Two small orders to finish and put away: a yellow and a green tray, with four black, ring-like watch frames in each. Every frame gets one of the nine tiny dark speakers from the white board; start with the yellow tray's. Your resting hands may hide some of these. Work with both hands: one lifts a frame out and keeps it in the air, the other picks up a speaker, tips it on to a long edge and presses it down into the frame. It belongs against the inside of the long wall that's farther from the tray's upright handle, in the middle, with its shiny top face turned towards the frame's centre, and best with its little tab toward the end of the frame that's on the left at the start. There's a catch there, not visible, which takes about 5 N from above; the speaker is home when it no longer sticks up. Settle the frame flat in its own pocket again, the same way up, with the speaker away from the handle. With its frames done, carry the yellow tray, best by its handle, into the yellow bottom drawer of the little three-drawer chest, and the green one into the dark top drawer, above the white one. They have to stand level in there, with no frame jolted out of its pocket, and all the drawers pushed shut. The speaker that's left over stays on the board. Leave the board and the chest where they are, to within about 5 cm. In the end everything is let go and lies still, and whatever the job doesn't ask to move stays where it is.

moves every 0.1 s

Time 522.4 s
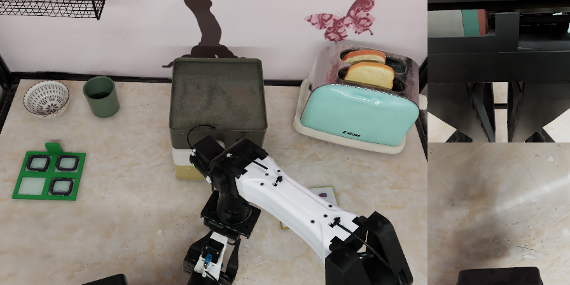C558 R510697320496599484592497460013 L513697319540513591592501460049

R502513507 L500498499
R503515508 L500497499
R503516508 L500496499
R503518509 L499494499
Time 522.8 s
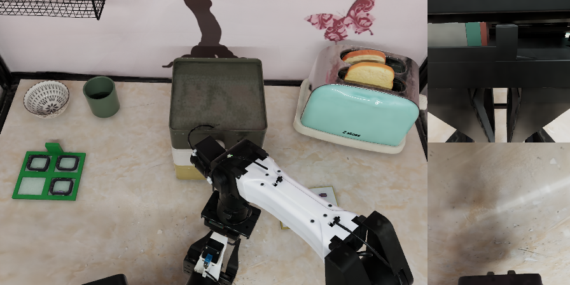C558 R510697320496599484592498460013 L513698319540513591592501460049

R504519510 L499492499
R504520510 L499491499
R505522511 L499489499
R506524513 L499486498502500497490
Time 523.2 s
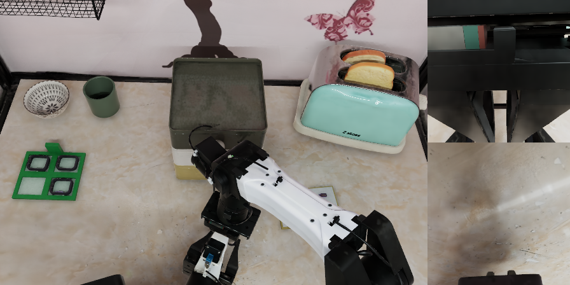C558 R510698320494598483592499461013 L512698318539515591592503460049

R506525513 L499485498502500496490
R507527514 L499482498502500495490
R508529515 L499480498502500495490
R509530515501500497490 L499479498503500494490
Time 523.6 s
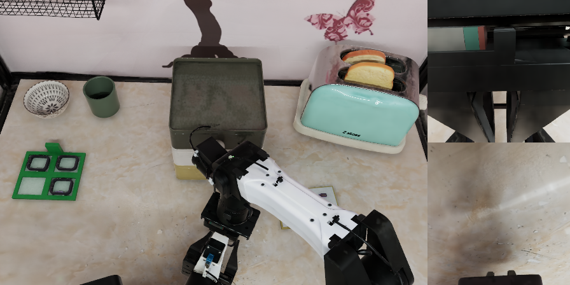C558 R509699320493598482592500461013 L512699318539517591591504460049

R511532517501500496490 L500477498503500493490
R512534518501500496490 L501474498504500492490
R513534519502500495490 L501472498504500492490
R514536521502501494490 L501469498505500491490
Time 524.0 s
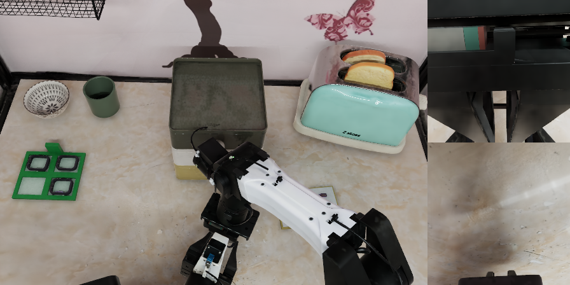C558 R509700320490598481592502462013 L511700318538519590591506460049

R515537522503501494490 L502466497505500490490
R516538523503501493490 L502464498506500489490
R517537523504501493490 L503463498506500488490
R518536524504501492490 L504462498507500487490
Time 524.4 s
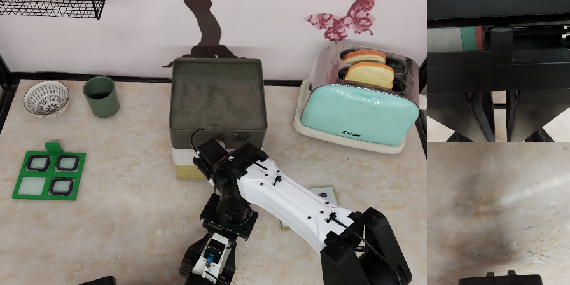C558 R508701319489597479592503462013 L511701318538521590591508460049

R500500500500500500490 L500500500500500500490
R500500500 L500500500
hold
R500501502 L500498500
R500502503501500500514 L501498500
R500502503501500500507 L501498500
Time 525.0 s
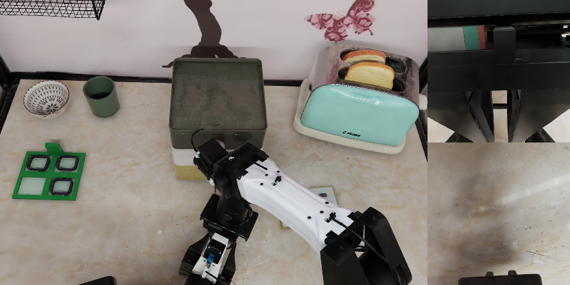C558 R508701319489597479592503462018 L510701318538522590591508460049

R500501503501500500509 L501498500
R500500503 L501497500
R500494503 L501500499
R501489503 L501503499
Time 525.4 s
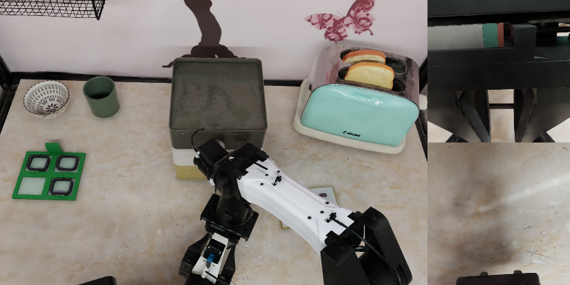C558 R508701319489597479592502462023 L510701318538521590591508460049

R502481505 L501505499
R503475506 L500509498
R505467507 L499513497
R508464505 L498516497499500503490
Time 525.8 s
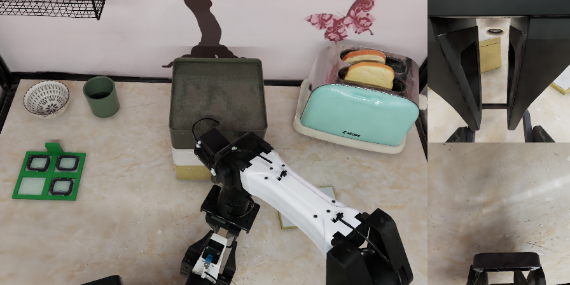C558 R508694322488597481592504461023 L511701318538518591592505460049

R514470506504497499500 L490514499498500504490
R519478506508495497500 L482511502497499504490
R522488506511494495500 L469509506495497504490
R522495508513494495500 L461505510495497503490
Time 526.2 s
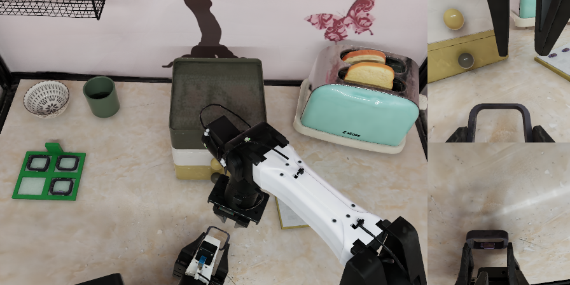C558 R513686324490599489593505464023 L505703318536521591592507462049

R519500510513494495500 L460500511495497501490
R516502514514494496500 L461500510494498501490
R514502516516494497500 L462502509494498501490
R514501517516494497500 L460504509493499501490
